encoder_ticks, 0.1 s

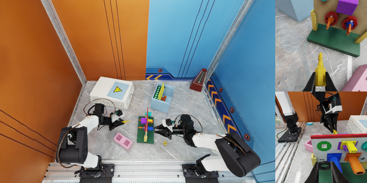R joints 24 80 17 43 -60 -16, 197 -53 141, 6 98 -17, 100 -7 -1, 24. L joints 0 86 41 -26 53 64, 273 172 90, 20 -80 -57, -96 -27 3, 18. Camera -127 61 900, 64 0 -77, 0 -100 0
2326,2961,2240,2539,1361,1863,24,2044,3027,2512,1752,2646,2776,18

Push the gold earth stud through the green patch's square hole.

2326,2961,2240,2540,1361,1863,0,1971,2973,2543,1676,2650,2791,0
